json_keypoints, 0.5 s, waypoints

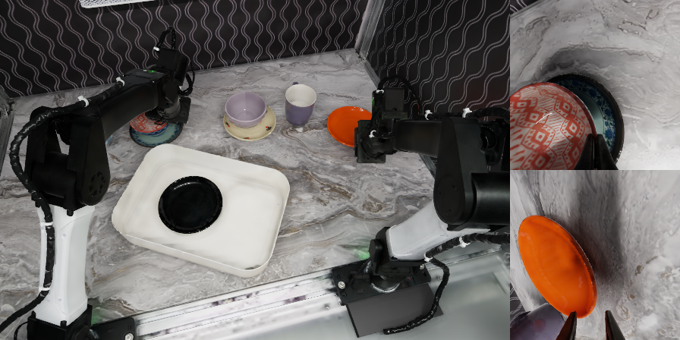R 321 -386 49, 54 -13 -83, -80 20 -56, 26. L 516 84 68, 52 7 -85, -24 -94 -22, 4. Camera -128 1 723, 54 -13 -84, -23 -97 0
{"right": {"points": [255.9, -370.7, 148.3, 339.5, -391.0, 61.5, 302.4, -381.6, 35.8]}, "left": {"points": [453.9, 75.7, 170.0, 513.0, 72.5, 64.9, 519.0, 95.5, 70.4]}}

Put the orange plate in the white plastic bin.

{"right": {"points": [255.6, -373.0, 130.5, 338.0, -394.2, 42.6, 299.8, -384.3, 17.0]}, "left": {"points": [453.9, 75.7, 170.0, 513.5, 74.6, 65.4, 518.4, 93.5, 69.9]}}
